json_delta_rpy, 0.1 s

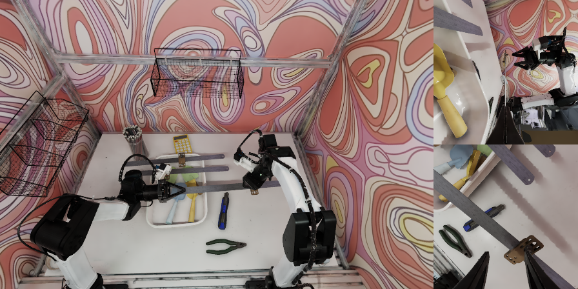R 352 -234 172, 18 30 -94, 76 -64 -7, 51. L 327 30 153, 13 -99 -11, -20 -13 97, 1. Camera -77 -74 910, 64 -4 -76, -3 -100 3

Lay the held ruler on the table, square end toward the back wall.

{"right": {"position": {"x": -0.7, "y": 2.3, "z": -2.4}, "rotation": {"roll": -1.4, "pitch": -3.7, "yaw": 10.6}, "grip": 0.57}, "left": {"grip": 0.00}}
